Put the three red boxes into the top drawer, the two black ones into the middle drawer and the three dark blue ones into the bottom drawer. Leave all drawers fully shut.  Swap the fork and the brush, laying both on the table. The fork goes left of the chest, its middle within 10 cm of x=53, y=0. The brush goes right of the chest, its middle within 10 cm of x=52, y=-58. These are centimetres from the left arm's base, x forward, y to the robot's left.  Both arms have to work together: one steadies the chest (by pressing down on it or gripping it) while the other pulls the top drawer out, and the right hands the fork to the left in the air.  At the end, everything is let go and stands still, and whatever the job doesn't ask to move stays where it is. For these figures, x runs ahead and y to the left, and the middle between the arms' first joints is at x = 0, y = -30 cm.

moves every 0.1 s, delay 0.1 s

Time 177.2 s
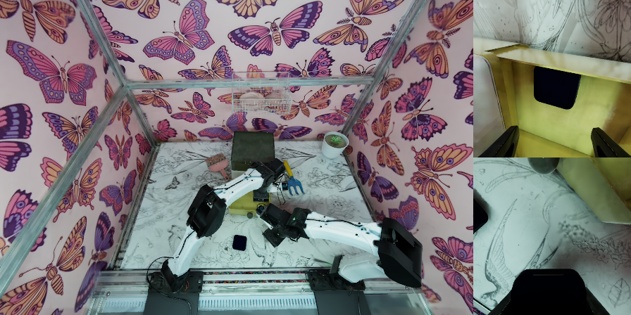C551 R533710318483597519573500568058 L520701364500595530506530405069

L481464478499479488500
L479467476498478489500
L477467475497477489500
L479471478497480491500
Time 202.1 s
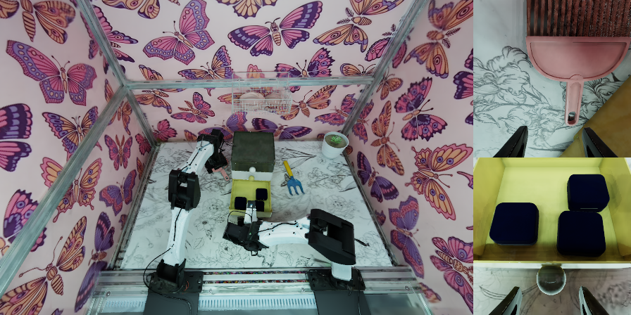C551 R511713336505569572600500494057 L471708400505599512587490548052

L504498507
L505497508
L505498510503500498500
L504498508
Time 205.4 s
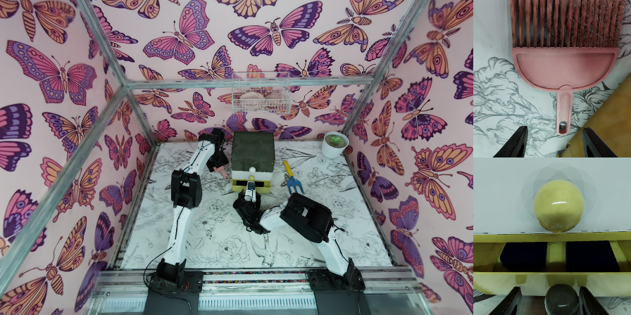C551 R512715375503533594600504496057 L472709403507599514587488548052

R508495527505502496500
R507495517502501497500
R504495510
R501495505
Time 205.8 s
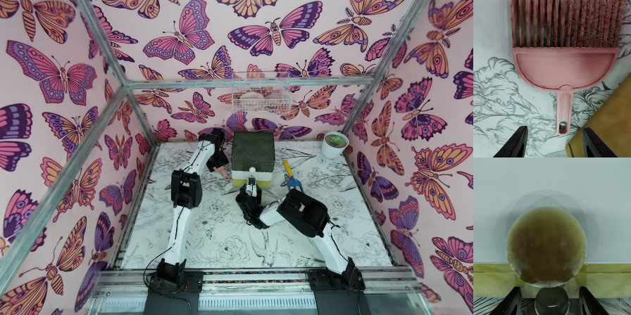C551 R514715381507530595600500493057 L472709403507599514587488548052

R499495503
R499495503
R499495503
R501496504501500501500
R503497504
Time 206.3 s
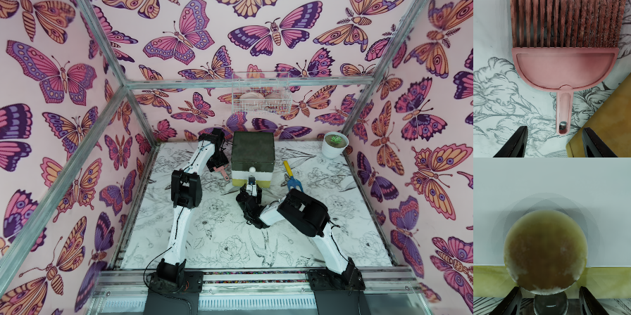C551 R514715381506530595600499494057 L472709403507599514587488548052

R503497489500501500500
R503496474499501499500
R504496472
R514490468497499499500
R522481468495498501500
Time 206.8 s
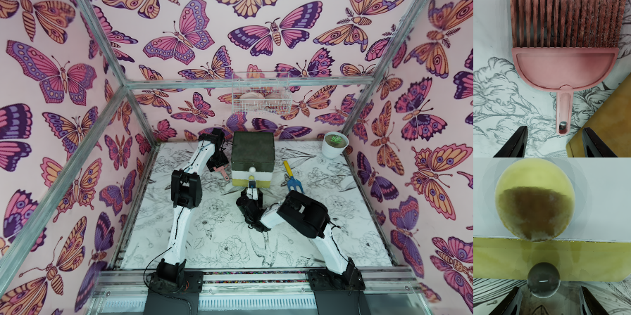C551 R516718375507533594600494495057 L472709403507599514587488548052

R523480476496499502500
R526481486493498503500
R531488492490496501500
R535495492489495499500
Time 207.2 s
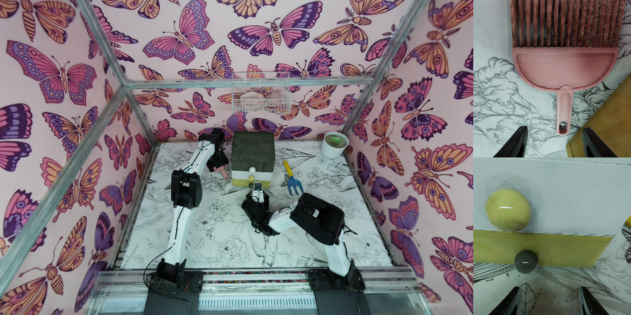C551 R524712369504539592600495498057 L472709403507599514587488548052

R541495495488496499500
R539496494486494499500
R534498492486493498500
R535497493485493498500
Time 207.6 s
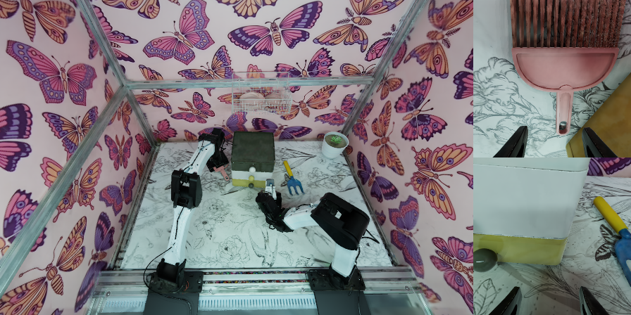C551 R538710370504549587600494499057 L472709403507599514587488548052

R536499494484491498500
R532502494484492497500
R529499502485491498500
R523496509485490499500
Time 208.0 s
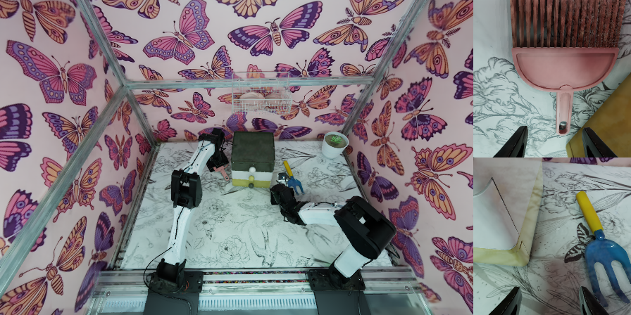C551 R550709372502560580600494503057 L472709403507599514587488548052

R518491515486490500500
R517489523486490501500
R515494525485489501500
R512501520485490500500
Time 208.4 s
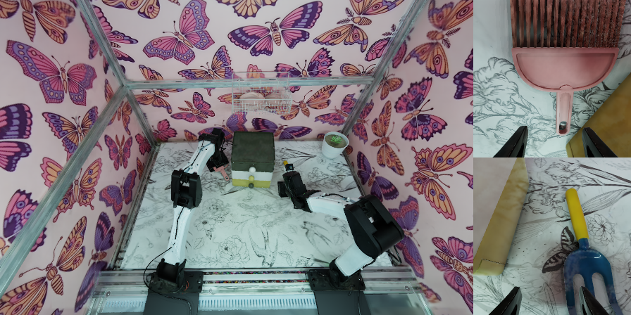C551 R558705382497569572600495508057 L472709403507599514587488548052

R511507520485490500500
R509507518486490500500
R507501521489491501500
R506497519492493501500
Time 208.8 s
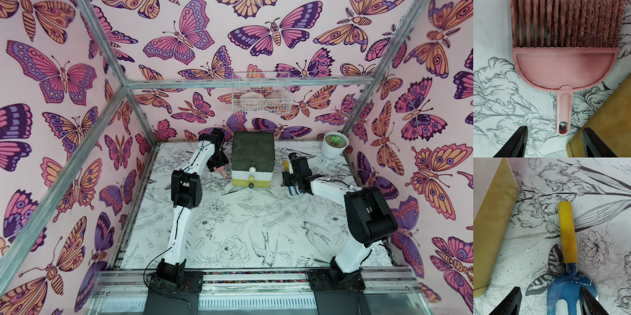C551 R564706392494577564599497514057 L472709403507599514587488548052

R504502514493494501500
R502507509494495501500
R503510507495496501500
R503508506496497501500
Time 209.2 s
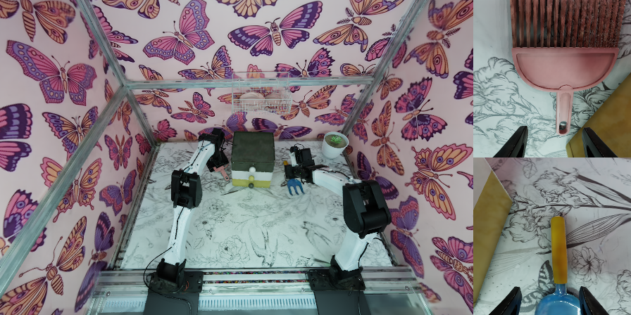C551 R566706397491579560599498517057 L472709403507599514587488548052

R502504507498497501500
R501501507499497501500
R500501507
R500501507
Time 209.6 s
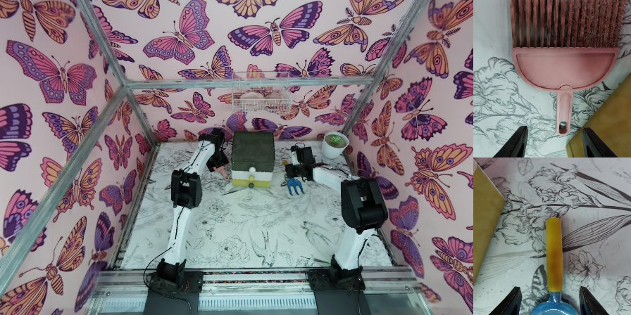C551 R568707400490580559598498518057 L472709403507599514587488548052

R501502507
R500502505
R499501502
hold
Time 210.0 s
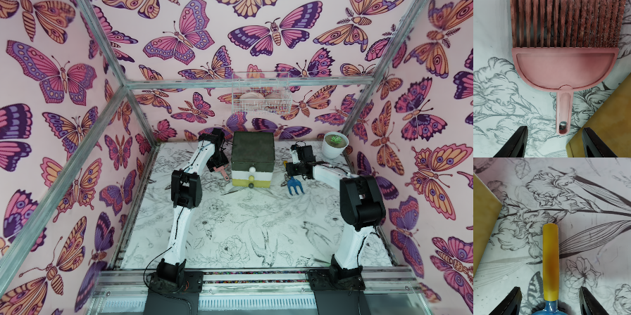C551 R568708402490580559598498518057 L472709403507599514587488548052

R498500499
R498500499
R498500499
hold
hold
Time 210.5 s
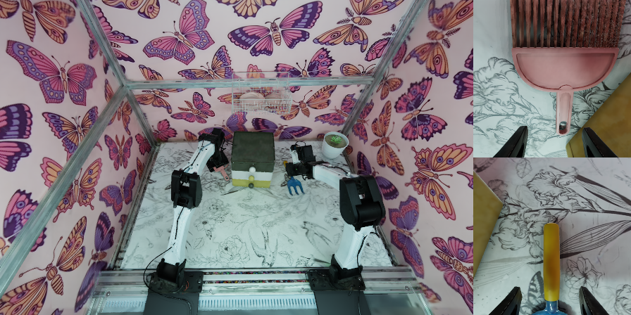C551 R568708402489580559598499519057 L472709403507599514587488548051

hold
hold
hold
R500508503502500501500 L503509504
R500517506505500501500 L507518508502500500500
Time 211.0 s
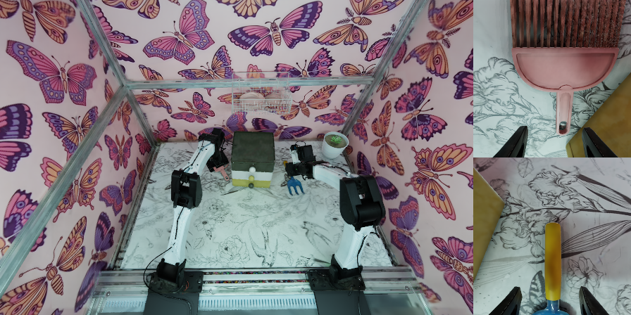C551 R568708402489580558598500520057 L472709403507599514587488548051

R500529503504500501500 L509526510
R501539498 L509530508
R502535494499500500500 L508529502
R502526494499500500500 L506527497498501500500
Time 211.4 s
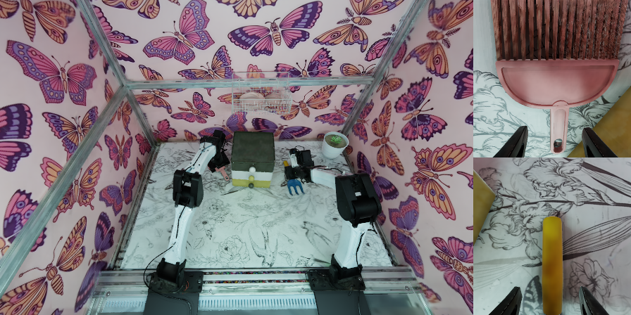C551 R568719401488581558598500520057 L474716406507598516587486548051

R501512496500500500460 L504521494
R501505497501500500460 L503517494498500500500
R500504496500500500461 L502512493
R500505496500500500479 L502506494498500501500
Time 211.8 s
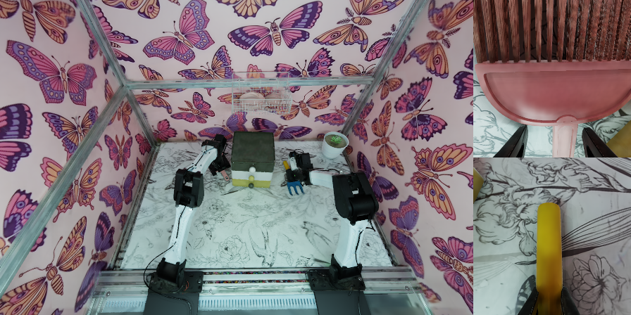C551 R568721401488581558598500520021 L474721405507599514587487548051

R500501498500500500480 L502506494498500501460
R499498501501500500480 L502506494498500501460
R500500498499500500490 L502503495498500500468
R501503495497500499490 L501500496498500500480
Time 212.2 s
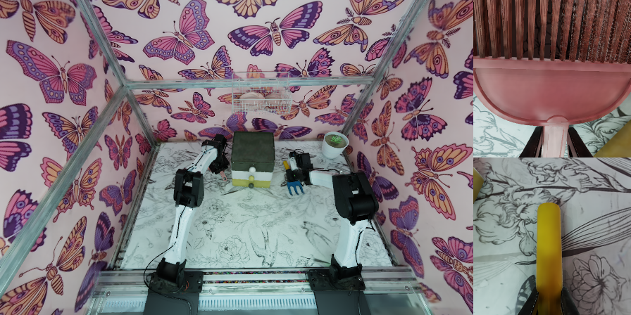C551 R568721401488581558598500520020 L474721406507599515587487548022

R500488493 L500499496498500500480
R499473492 L501499497499500500480
R499473492 L501499497
R497461496503496501490 L500500495498501501490
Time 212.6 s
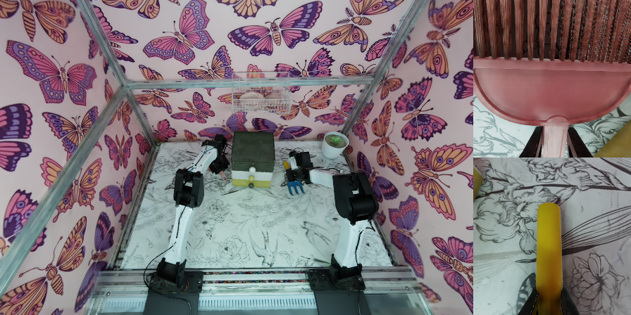C551 R569720400489584554598500520020 L474721406507599515587487548022

R495448503509492502490 L500500493497501501490
R493443508512490503490 L500500492497501501490
R494450510514487504490 L495486492
R494462508515485504490 L489472492499501500490
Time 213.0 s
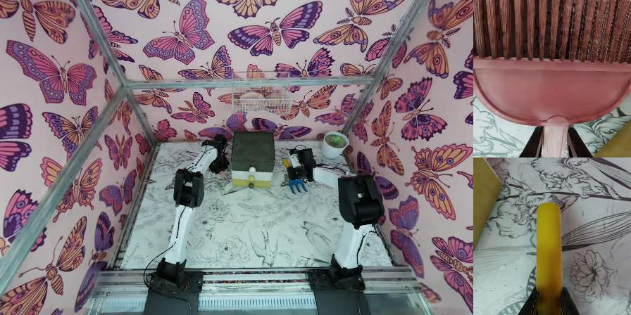C551 R568711400483581556596501527020 L474721406507599515587487548022

R494474505513484504490 L487465492
R494482501512482504490 L489455485504502500490
R494484498511480504490 L490446477507502500490
R494483499510484504490 L492447480508502500490
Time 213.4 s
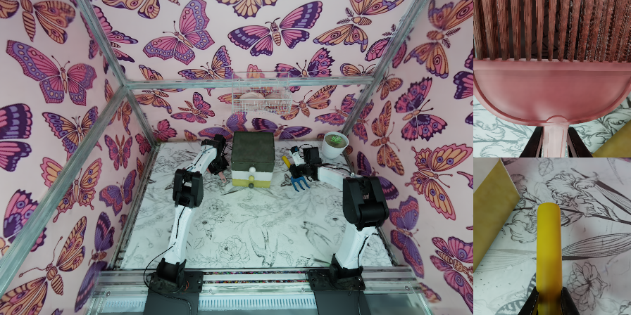C551 R568709401472577557591502541020 L472718398506599509587491548021

R494484499510484504490 L499454481510502499490
R492485499510483504490 L503470479510502500490
R492488498509483504490 L503484467506501501490
R493488498508483504490 L507485464505502501490
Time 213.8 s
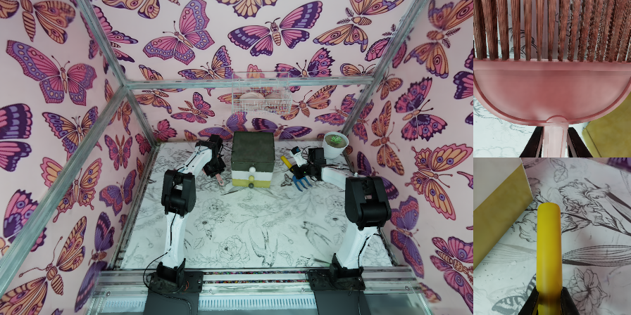C551 R568708401462573557584502553020 L470711388506599511588490547021

R493488498508483505490 L509480467507502501490
R492487499508482505490 L507478466507502501490
R492489500506486504490 L504479478507501500490
R492491499506486504490 L504481477506500500490
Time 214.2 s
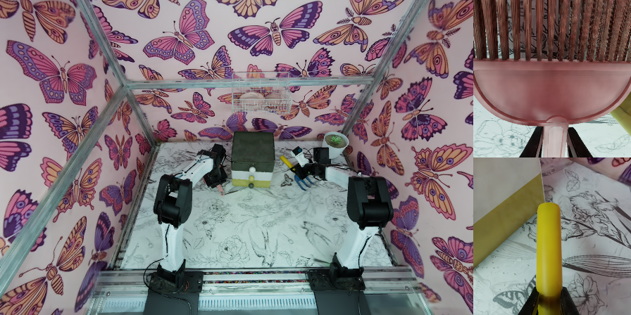C551 R568706401452569555576502565020 L473709375506599511590490543021

R492493497505485504490 L504485473505501501490
R493494496505483505490 L504487462504501501490
R494495497504487504490 L504485473504501501490
R493494497504487505490 L504484475505501500490
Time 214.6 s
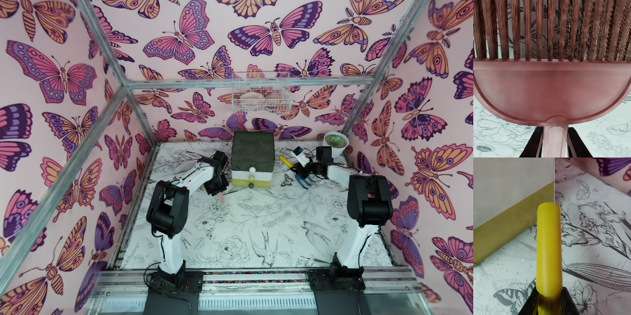C551 R568705401444565551568501573020 L475709364505599510591491542021

R492492497505486505490 L505485473504502500490
R493491498506484505490 L505489460502503500490
R495492498505487505490 L505488470503503500490
R495494497503491504490 L507487471503505500490
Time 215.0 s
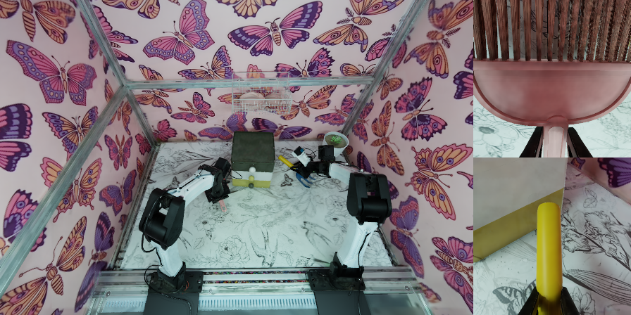C551 R568704402437562547560499580020 L477708354506599510592491538021

R494494496502495503490 L510487469503507501490
R494494498502497503490 L512489462502510502490
R495495498501498503490 L513488461502515502490
R495495498501498503490 L511489464502520502490
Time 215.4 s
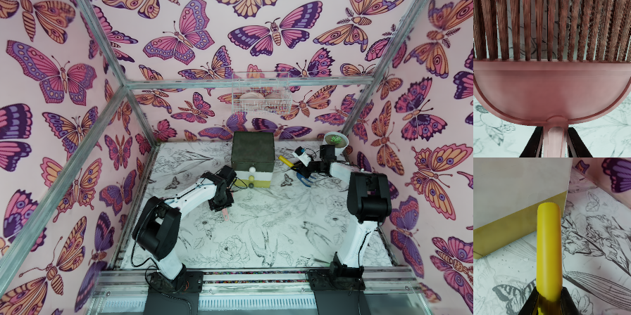C551 R568704401435561546558499582020 L483706344507599510596491528021

R495495498501498503490 L516491473502523503490
R495495498501498503490 L523493481502526502490
R495495499501498502490 L530495486503528502490
R496495499501498502490 L535496489503529501490
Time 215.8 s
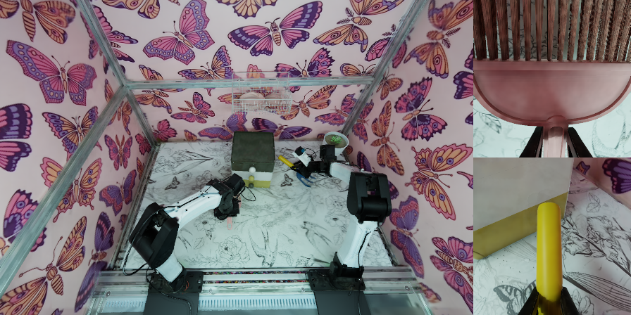C551 R567703401434560546557499582020 L490705336508599508600492505021

R497496499 L539497490503529501490
R498497500 L540498490502529501490
R499497500 L540498492503527500490
R499498500 L537497494503523499490
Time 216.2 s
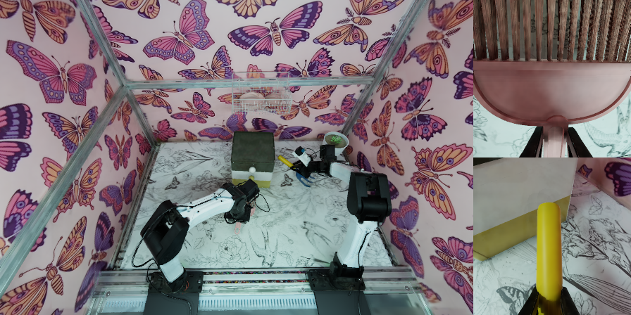C551 R567703401433559545556500583020 L503707332508599507597494476021

L532497495503519499490
L521495498502513498490
L515499498502510499490
L511503498501508499490
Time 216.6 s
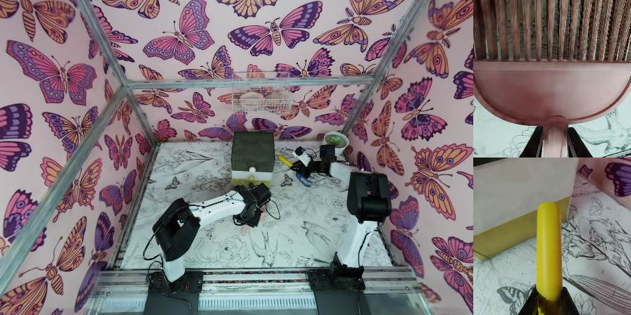C551 R567703401433559545556500583020 L509708330509599506592494462021

L512505497501508499490
L511505498501507499490
L510503499501506499490
L510502499502506499490
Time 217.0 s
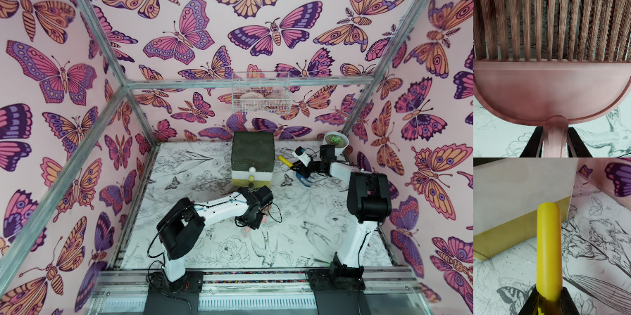C551 R567703401433559545556500583020 L511711329508600505590495458021

L510502498501506499490
L510502498501506499490
L508501499501505499490
L507498501502504498490
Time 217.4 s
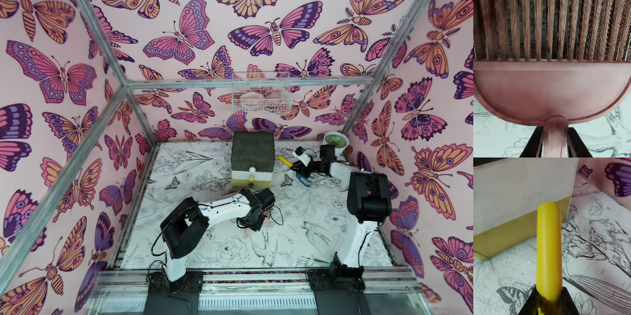C551 R567703401433559545556500583020 L512714328507600504589496454021

L506495501502503498490
L506495501502503498490
L505495501501502498490
L504495501501502498490
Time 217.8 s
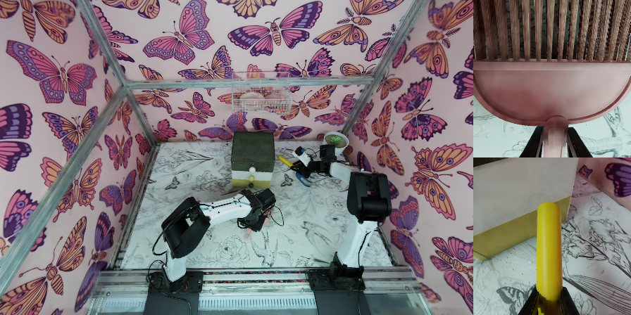C551 R567703401433559545556500583020 L513714328507600504588496453021

L504495501
L503495501
L503495501
L503495501
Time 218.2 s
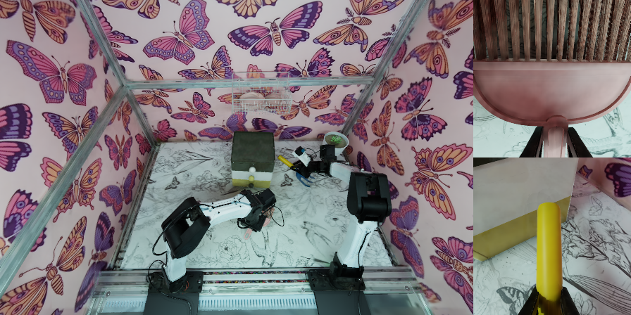C551 R567703401433559545556500583020 L513714328508600505588496452021

L502496501
L501497500
L500498500
hold
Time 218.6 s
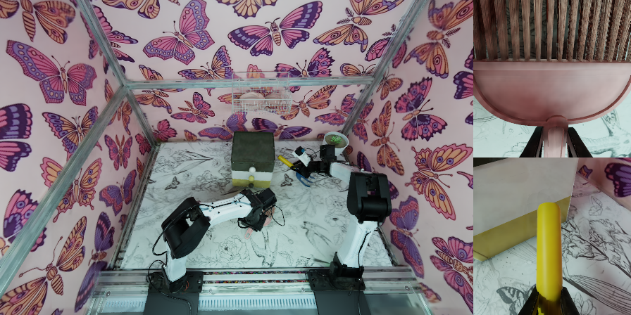C551 R567703401433559545556500583020 L514713328508600505588495452021

L500498500
hold
hold
hold
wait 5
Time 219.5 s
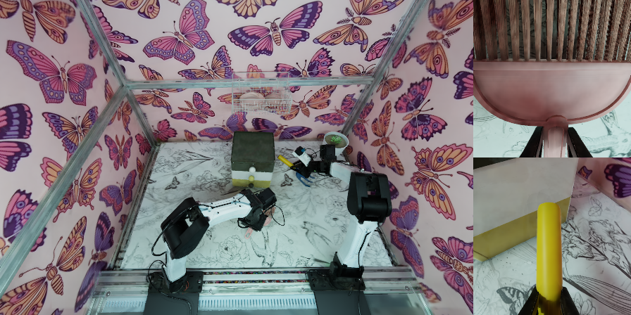C551 R567703401433559545556500583020 L514713328509599505588495452021

hold
L502508501501500499490
L504515503502500498490
L503522502
L498527499500500501490
R499503496498500500490 L495527497498500503490
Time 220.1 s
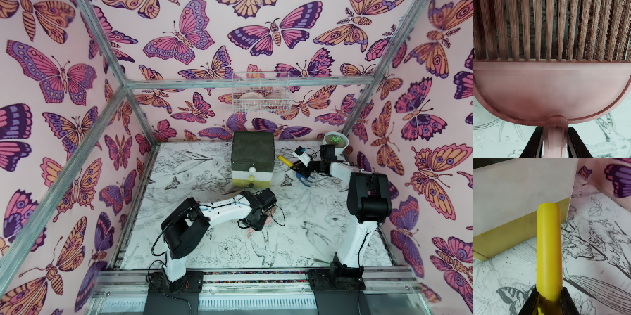C551 R567703401433559546556500583020 L516715329512599508587493452021

R498506492495499500490 L493526496497500504490
R498501478492494500490 L492524495497500505490
R499495464489489500490 L491522494497500506490
R498493466490489501490 L491519494497500505490
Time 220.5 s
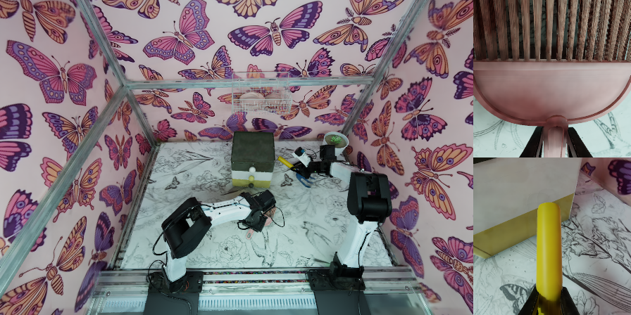C551 R566704397433562540553503585020 L516717329512599508587493452021

R499483464492486503490 L492518495497500505528
R501478461493483505490 L492518495497500505528
R501479460493482506490 L492518495497500505524
R502471460497480506490 L490517494496500506500
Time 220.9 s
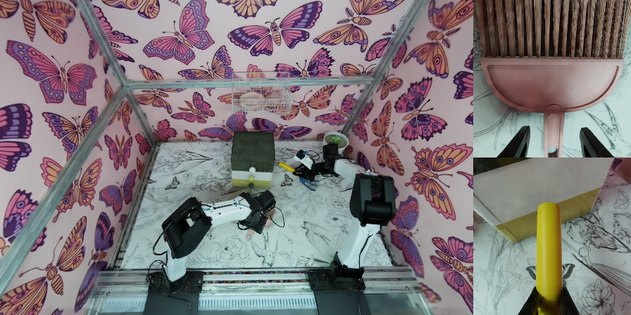C551 R568699389429564529542506591020 L516717329512599508587493452048

R501465461502478506490 L489515493496500506500
R499471469502483505490 L490510494497500505500
R490476465503484505490 L493491496498500503500
R481484459502484505490 L494475496
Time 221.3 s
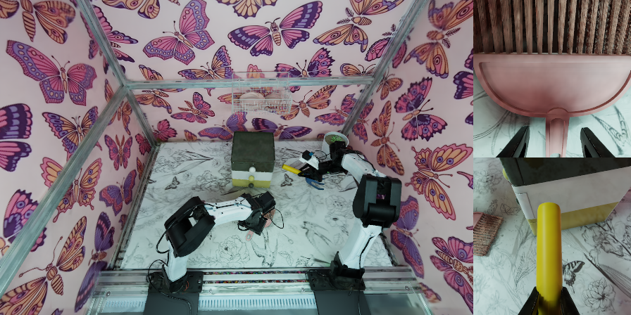C551 R570691382425563520526500597020 L514720328509599506587495452048

R478488459501485505490 L495467497
R473492458500488505490 L494455500503503497500
R467494459500490505490 L488448500506505494500
R470496465500493505490 L485455499506506494500
